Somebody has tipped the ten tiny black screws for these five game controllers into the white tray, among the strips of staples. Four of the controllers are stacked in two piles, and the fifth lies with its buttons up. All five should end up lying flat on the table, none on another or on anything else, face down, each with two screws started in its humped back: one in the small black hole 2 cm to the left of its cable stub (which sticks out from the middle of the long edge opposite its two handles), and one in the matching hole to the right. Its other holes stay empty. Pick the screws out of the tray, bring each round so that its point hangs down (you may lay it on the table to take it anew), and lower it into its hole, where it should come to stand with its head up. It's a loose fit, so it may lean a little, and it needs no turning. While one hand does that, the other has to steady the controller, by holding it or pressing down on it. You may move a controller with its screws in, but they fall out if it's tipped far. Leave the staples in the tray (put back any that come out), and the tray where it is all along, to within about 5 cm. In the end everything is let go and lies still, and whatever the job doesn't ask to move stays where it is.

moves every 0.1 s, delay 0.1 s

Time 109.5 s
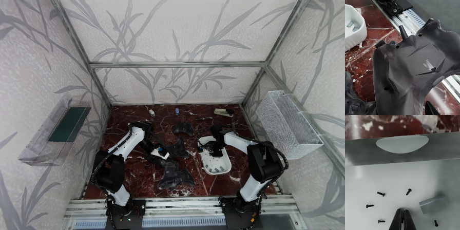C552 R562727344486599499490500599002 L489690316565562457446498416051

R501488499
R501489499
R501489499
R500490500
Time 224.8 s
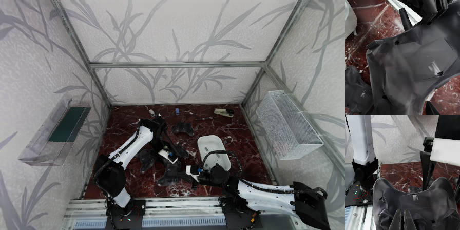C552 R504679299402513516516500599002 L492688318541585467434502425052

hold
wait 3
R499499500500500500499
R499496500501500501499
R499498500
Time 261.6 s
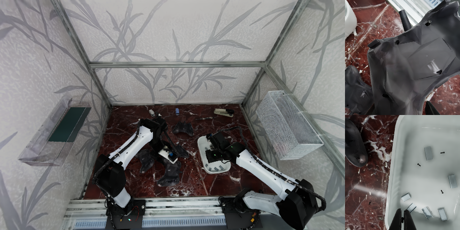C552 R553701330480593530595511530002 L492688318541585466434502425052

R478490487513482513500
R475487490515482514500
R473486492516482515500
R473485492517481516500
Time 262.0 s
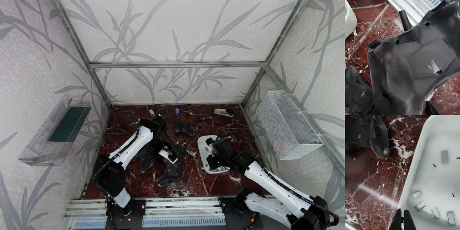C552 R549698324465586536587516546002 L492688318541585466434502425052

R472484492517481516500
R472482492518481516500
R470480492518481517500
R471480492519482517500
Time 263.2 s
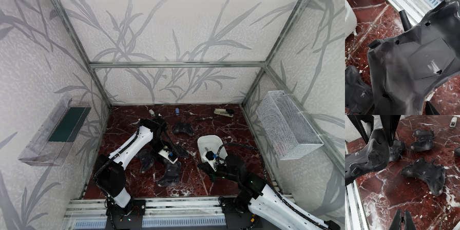C552 R532685312418544536547516587002 L492688318541585466434502425052

R472469488522481520500
R473469488521482519500
R478472490518485516500
R479477493515488514500
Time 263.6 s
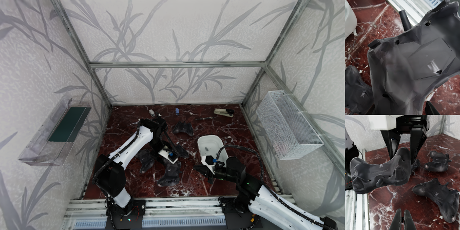C552 R525681308408527527530508595002 L492688318541585466434502425052

R481483496513491512500
R482487496511492510500
R484488498511494510500
R486486498510495510500
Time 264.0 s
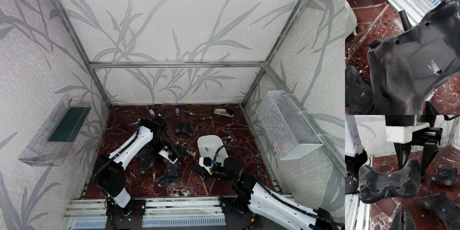C552 R520679307404520521523504597002 L492688318541585466434502425052

R487487498510495509500
R488487497510495509500
R490488497509495509500
R493490497508496507499
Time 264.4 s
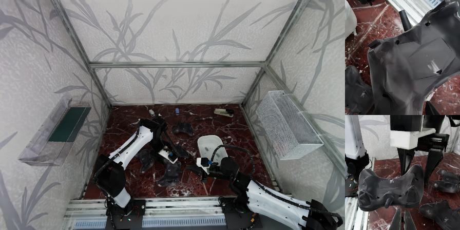C552 R517679307403515519519501598002 L492688318541585466434502425052

R496490497507497506500
R497490497506498506500
R498492496505498505499
R498494496504498504499
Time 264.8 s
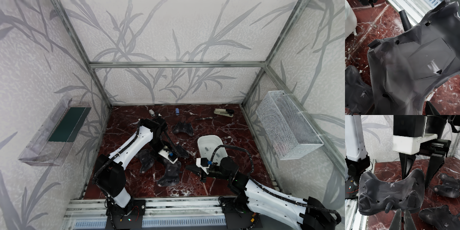C552 R516678307402512518518498598002 L492688318541585466434502425052

R499495498504498503500
R499494499503499503499
R499495500502499502499
R500497500
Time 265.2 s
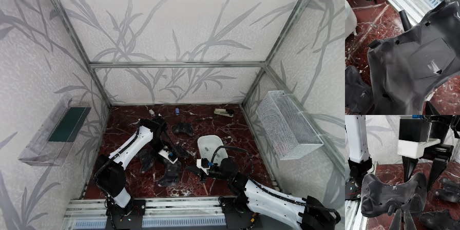C552 R515677307402509517516496599002 L492688318541585466434502425052

hold
hold
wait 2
R494494505502502503500
R489487509505504506499
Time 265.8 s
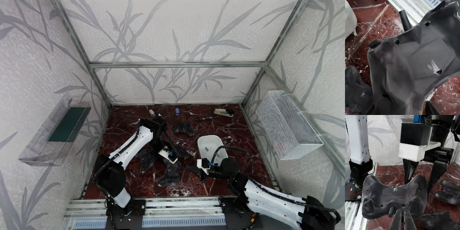C552 R515676306402508516516495599002 L492688318541585466434502425052

R484487509504504506499
R482486508504503505500
R484486507503502504500
R485486506502502503499
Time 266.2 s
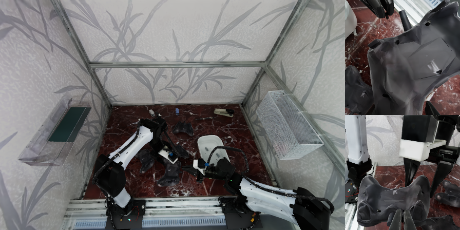C552 R511678307402508516515495599002 L492688318541585466434502425052

R487488505501501503499
R489491504501501502499
R492491505
R494492505500501502500
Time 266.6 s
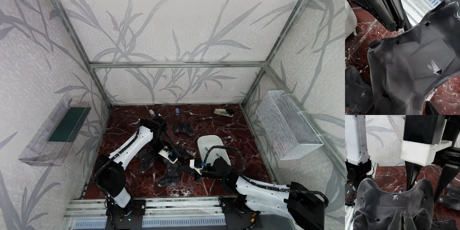C552 R508679307401509515514495599002 L492688318541585466434502425052

R495493505500501501499
R495496505
R495496505499502500500
R496496504
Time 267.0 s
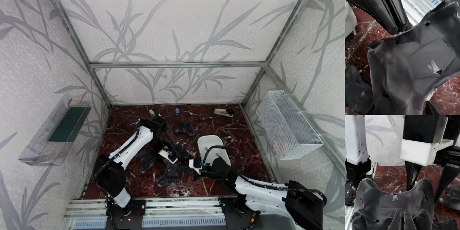C552 R507679307401509515514495599002 L492688318540585467434502425052

R496496504
R496495504
R497495504
R497496504
R497497504
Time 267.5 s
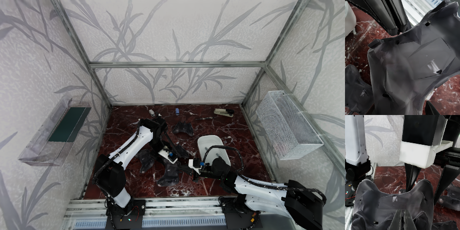C552 R506678307402508515515494599002 L492688318540585467434502425052

R498500502
hold
hold
hold
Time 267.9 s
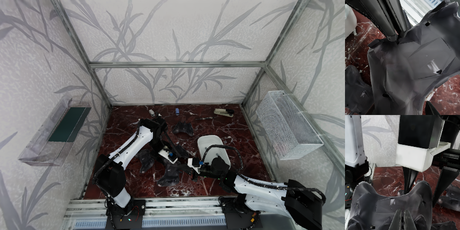C552 R506678308402509517516495599002 L492688318541585467434502425052

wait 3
R500500500
R501502500
R500504500500499499499
R500505500
R501505500499499499499
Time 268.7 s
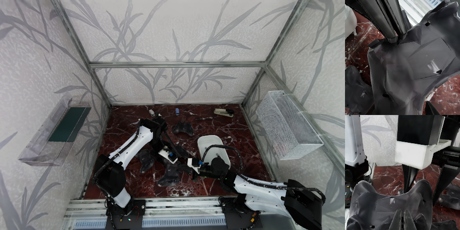C552 R506679308402510517516496599002 L492688318541585467434502425052

R501505500
R501504500
R501504499
R501503499
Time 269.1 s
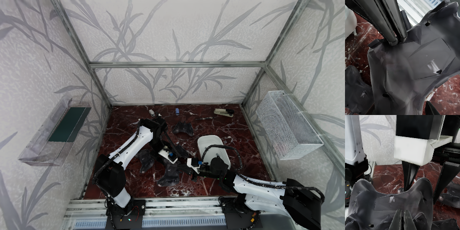C552 R506680308402511517516496599002 L492688318541585467434502425052

R501503499
R501503499
R501503499
R501503499
R501502499
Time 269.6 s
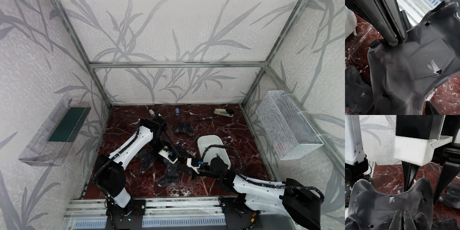C552 R505680308402510516516496599002 L492688318541585467434502425052

R501502499
R501503499
R501502499
R501502499
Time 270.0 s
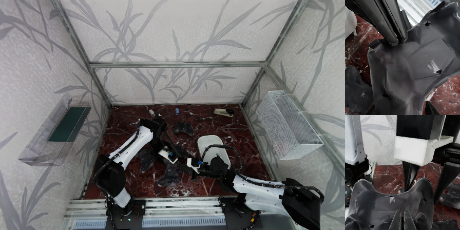C552 R505680308402510516515496599002 L492688318541585467434502425052

R501502499
R502499499
R503497499501501501499
R503498499
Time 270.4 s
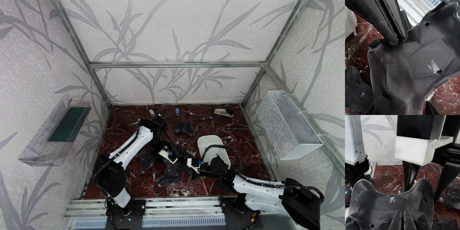C552 R506680308402510516515496599002 L492688318541585467434502425052

R502500500500501500499
R501500501
R500501501500501499500
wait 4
R501499501
R501496502500501500499
R501498502
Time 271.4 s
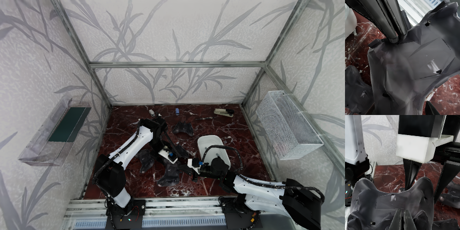C552 R506680308402510516515496599002 L492688318541585467434502425052

R500499502
R500500503500501499499
R500502503
R500502503
R500502503
R500502503
R500502503
R500502502
R499502502
R499502502
R499501502
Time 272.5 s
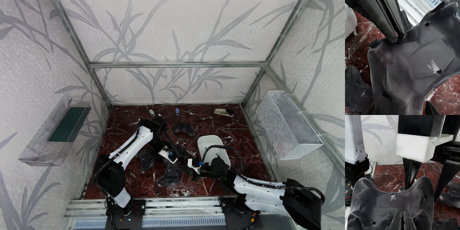C552 R506680308402510516516496599002 L492688318541585467434502425052

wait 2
R500498502
R500496503
R499498503
R500500502
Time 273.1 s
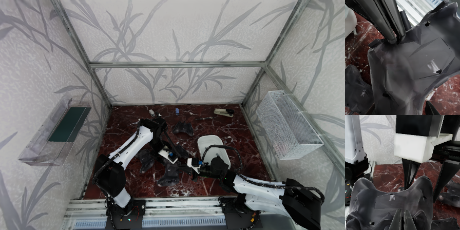C552 R506681309402511516516497599002 L492688318541585467434502425052

R500501500
R500502500499500500500
R500502500
hold
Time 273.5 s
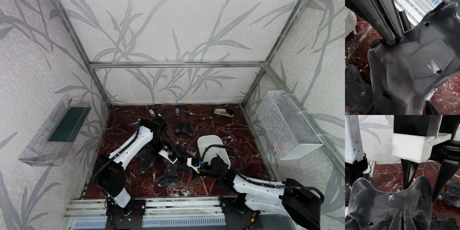C552 R506681309402511517516497599002 L492688318541585467434502425052

hold
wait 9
R500501500500500500514
R500501500500500499508
R500501500500500499505
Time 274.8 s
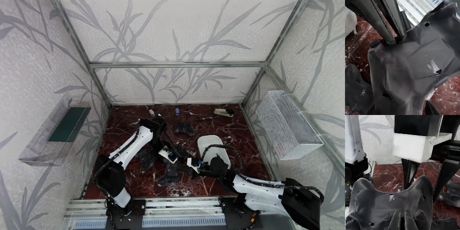C552 R506681309402511516516497599007 L492688318541585467434503425052

R501501501
hold
hold
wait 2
R500500501
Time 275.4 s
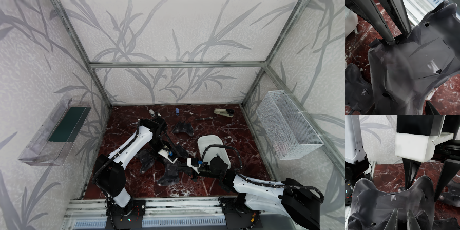C552 R506681309402511516516497599009 L492688319541585468435503424052

R501495500501501501500
R501490500502501503500
R505488500503501504500
R508486499504501505500
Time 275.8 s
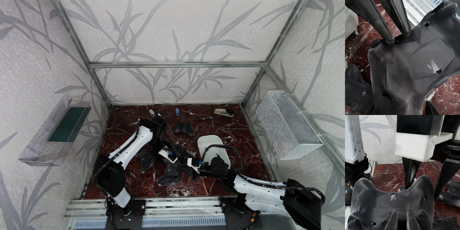C552 R506680309402511516516497599009 L492688318542585467435503424052

R520485497504501505500
R532485495504501505500 L497502500
R531490501499506504500 L497503502
R523495503494509503500 L497503506503500501490
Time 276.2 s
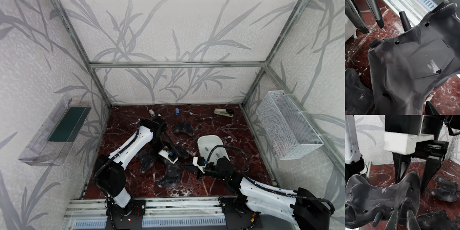C552 R514678310403509523523496597009 L493687317542583464435501424052

R516503507488512502500 L498503507504500501490
R516507512485516501500 L498503507504500501490
R517506515484519502500 L489504511503492501490
R517503517485520503500 L481504514503484501490
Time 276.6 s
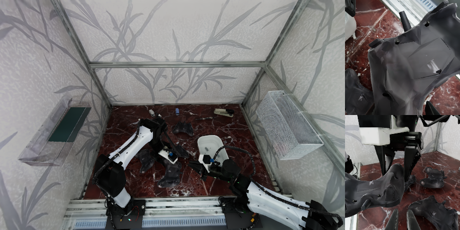C552 R521680314408514536537506593009 L493687317542583464434501425052

R517503518485520503500 L473504516503477501490
R517502518485520504500 L471502517503474501490
R517498518486521505500 L473501518502473500490
R516493519487521506500 L474503518501472500490
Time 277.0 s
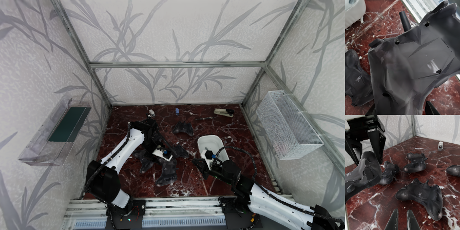C552 R528687319419526553558519579009 L485688319548584474451502413052

R514488519488521507505 L475504518501472500490
R513485520488521507505 L476503518501472500490
R513486520488521507500 L476501519502472499490
R513488520488521507500 L475501520502471499490
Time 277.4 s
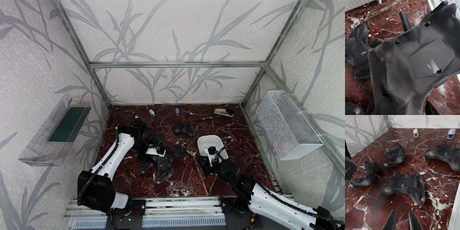C552 R534689325434536566575529560013 L476689322553584488476501403052

R514491521488521507500 L474502520501471499490
R514492521488522507500 L474501520501471499490
R514491522489522507500 L474501521502472499490
R513490522489522507500 L474501521502472499490
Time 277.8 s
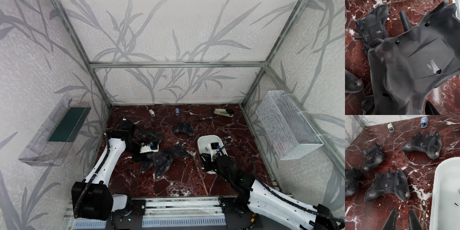C552 R541693330451549572587534536013 L467690326555584502504500400052

R513491522489522507505 L473501522503472499490
R513491522489522507505 L472502523503471500490
R513493521489522507500 L471502523503471500490
R513494521489522507500 L470501524503471501490
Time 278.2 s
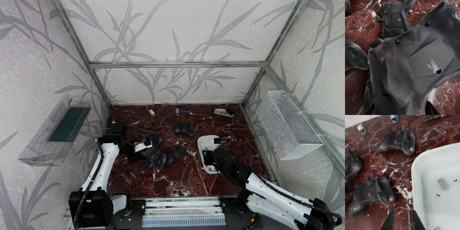C552 R547695335469561573593536508017 L459690329553583516531499405052

R512495521489522506500 L468501525503470501490
R511496521489522506500 L467501525504470502490
R511497521489521506500 L466501525504470502490
R512498521489522505500 L465501526504470502490
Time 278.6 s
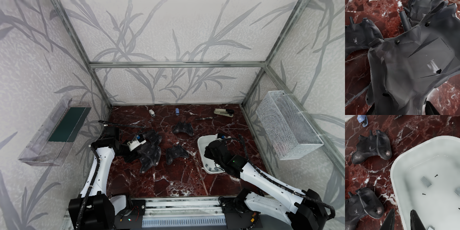C552 R553697341487572568592535481017 L451691331548583528555496417052

R512499520489522505500 L464500527505470503490
R512500520489522504500 L463500527505469503490
R513502519488522504505 L462498527505469503490
R513503519488522504505 L460497528506469503490
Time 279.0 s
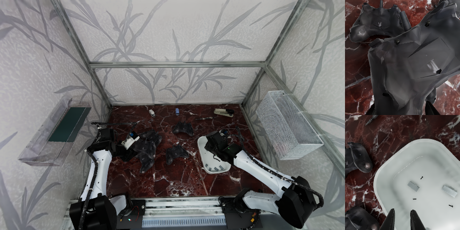C552 R559699347502582558584529455018 L443693334539584537575494434052

R512505519488522503500 L459497529506469504490
R511508517488521503500 L459497528507469505490
R510513515487521503500 L459496529507468505490
R510517514487521503500 L457495529507468505490
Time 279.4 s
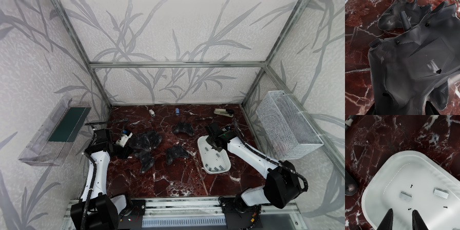C552 R565701353516589543571520433022 L435694338528585544590493457052

R506528510487520504500 L457493529508468505490
R502536507488519504500 L457493529508469505490
R498533503491515505500 L462493527507474505490
R494535503493513505500 L464495526507477506490
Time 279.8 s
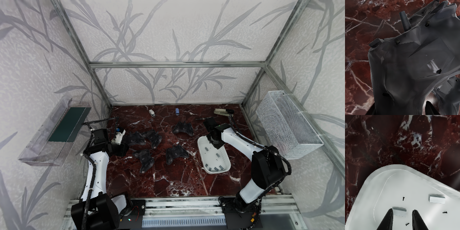C552 R569711355525594525556507418022 L427695341516586549598493481052

R491535504495512505500 L464495525507477506490
R490541506496512505500 L463493526508477507490
R489532507498509505500 L467491525509481507490
R489518508501506506500 L463497526509478507490
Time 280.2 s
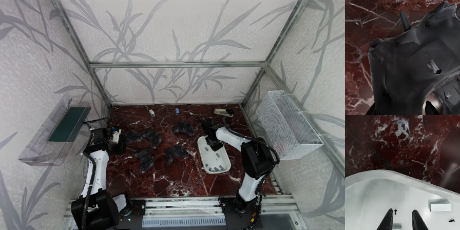C552 R570722354529595513546498411022 L422697342507587548600493498052

R489505508503503506500 L459502528509474507490
R490502508503502506500 L460515527508474507490
R491502507502501505500 L464526524508476507490
R491502506502501505500 L468527522509479508490
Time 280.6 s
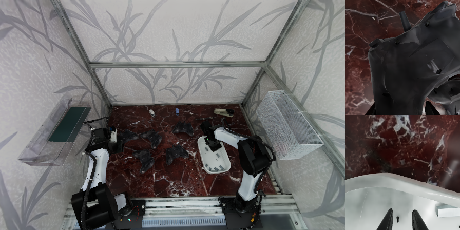C552 R570725355528595512543499410022 L417702344499588547599493515052

R491502506502501505500 L472527523511483508490
R492501505502501504500 L474522526513486509490
R494501504501500503500 L476518527514488509490
R496501503 L477512527513490510490
